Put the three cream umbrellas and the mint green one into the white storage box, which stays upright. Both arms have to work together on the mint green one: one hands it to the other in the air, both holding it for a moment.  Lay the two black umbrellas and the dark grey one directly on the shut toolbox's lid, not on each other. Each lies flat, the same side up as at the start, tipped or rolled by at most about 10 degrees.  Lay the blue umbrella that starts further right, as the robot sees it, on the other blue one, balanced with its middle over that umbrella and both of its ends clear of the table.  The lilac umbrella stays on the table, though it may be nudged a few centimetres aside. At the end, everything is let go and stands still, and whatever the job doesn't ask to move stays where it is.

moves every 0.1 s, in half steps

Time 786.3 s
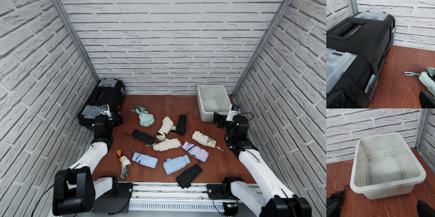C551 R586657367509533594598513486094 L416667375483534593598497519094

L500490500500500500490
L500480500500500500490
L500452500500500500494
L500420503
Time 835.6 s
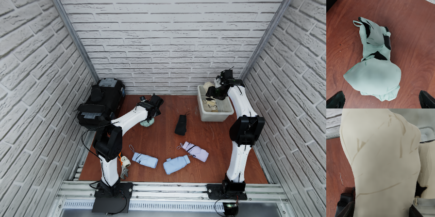C551 R582667412485585551597523491061 L471684386479582554589493545094

R520452530523474507490 L485540484490488513500
R491430522526478505490 L479532489491490514500
R482420519527482502490 L480530490491494514500
R482422516524488502490 L480530490491494514500
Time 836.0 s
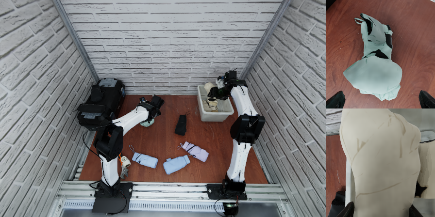C551 R584668414479584550597526498061 L470685385478582553588493548094

R487428515523492500490 L480530490491494514500
R488436514521494501490 L484526492491496512500
R490438513521494501490 L488516494493498508500
R490440513520496500490 L493504498
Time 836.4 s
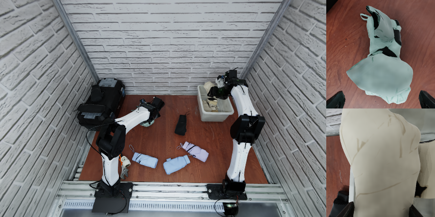C551 R583667414477583551596526501061 L468689384472583549587500549094

R491442512520498500490
R494448509517498499490 L502496503
R494456505513498500490 L502496503
R494466499507498500490 L502496503
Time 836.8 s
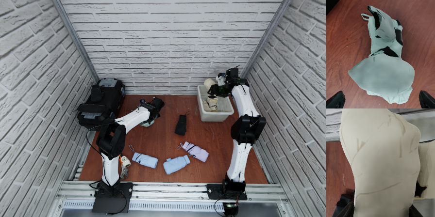C551 R583662416476579556596526503061 L468689383472583548587501549094

R496478498 L502496503
R498494497 L504496502
R501506494 L504496502
R501510494
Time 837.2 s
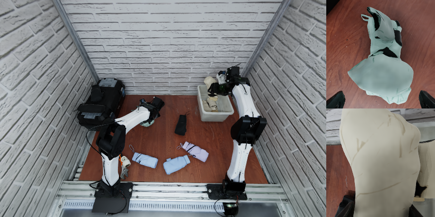C551 R582659416476578558596526505061 L468689384472583549587500549094

R501510494
R502510496
R502508499
R502506499
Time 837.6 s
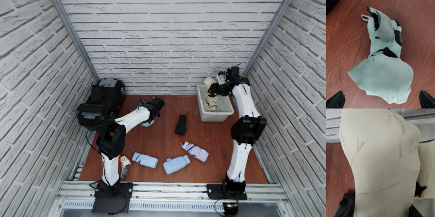C551 R582659415476579557596526504061 L468689384472583549587500549094

R501506502
R501508502
R501508502
R501508502
R501508502
R501506502
R501512502 L499506506
R500518500496500501490 L497514510500498500500
R500544500490500500490 L493534520500496500500
R500570500483502501490 L490552530
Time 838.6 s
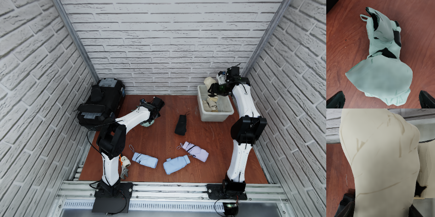C551 R582659415476579557596526504061 L468690385472583549587500550094

R502606499474502499490 L483574541500494500500
R503638500464502500490 L480586546500494500500
R502660499460502500490 L481586545
R501660494459502499490 L482584539
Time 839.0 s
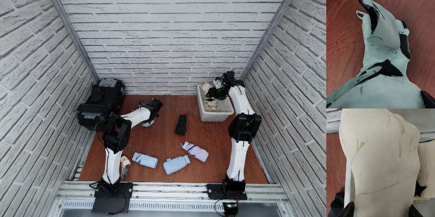C551 R582675416476585546596527500060 L465702391469583547584501554094

R503632490466500498490 L486572531
R500604490474500499490 L488562524
R501574494484500499490 L493550513
R501560494489500499490 L496542505
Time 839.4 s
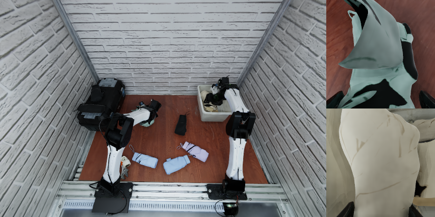C551 R582688415476590537596527498060 L463708396470582549584499554094

R501552494492500499490 L498534497
R501554492489500499490 L497530492
R501548492489500499490 L496530491494502499500
R500540493492500499490 L494528489493502500500
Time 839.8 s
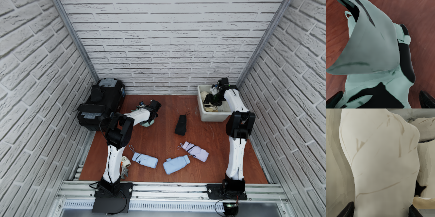C551 R582690415476590537596527497060 L463709397470581550584498553094

R500540493492500499490 L494528489493502500500
R500540493492500499490 L494526489494502502500
R500538490490500500514 L497518492496500501460
R500538490489500499513 L500506497498500501460
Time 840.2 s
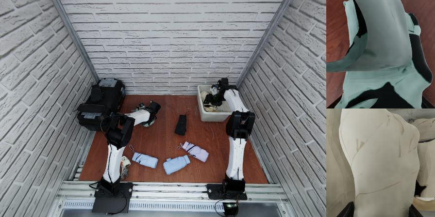C551 R582691416476590537596527498066 L462712395470583548585500553070

R500536490490500500512 L501498502500500500460
R499534488490500500500 L501498502500500500460
R500530487492500499500 L501498502500500500460
R501522489492500499500 L501498502500500500460
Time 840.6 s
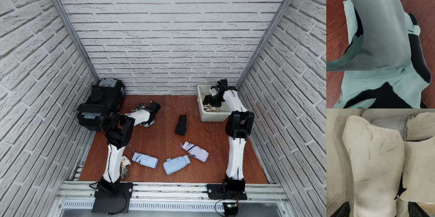C551 R582694415476590535596527497072 L462712395470583548585500553064

R502502493497500500500 L501488502
R502482496 L501478502
R500448497509500498500 L508454501502502499490
R502420499514502499500 L513430500504502495490
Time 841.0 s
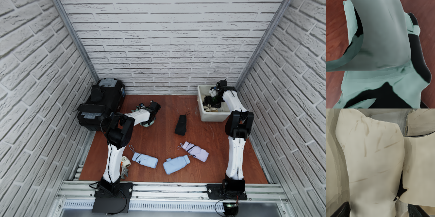C551 R582696415476591534596527497072 L462712395470583546585501553064

R501384502522502499500 L540402502511510484490
R501348502530502500500 L564374504519514475490
R490324497534500502521 L602354505530524460490
R481316495536500505521 L636340507538530448490
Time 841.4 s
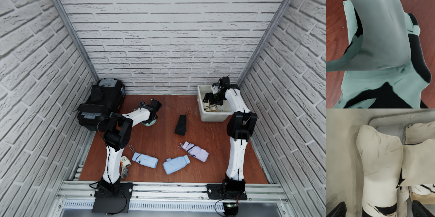C551 R582683415477588541597526499087 L470705393481585548588493547064

R448334485528500514512 L659342507541536438490
R417354473521500521500 L665354505540538431490
R378380460510500533500 L665364505535538428490
R356396447502500539500 L665362505533536424490
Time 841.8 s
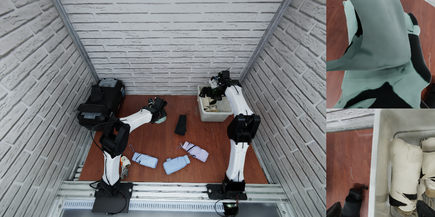C551 R569668413470583547594533503093 L492693392514581557589465529064

R345408440494502542500 L670350505531536418490
R346414437489506541500 L675336505530536414490
R362418442489508539500 L666330506528534415490
R382422444490510536500 L654326510528532418490
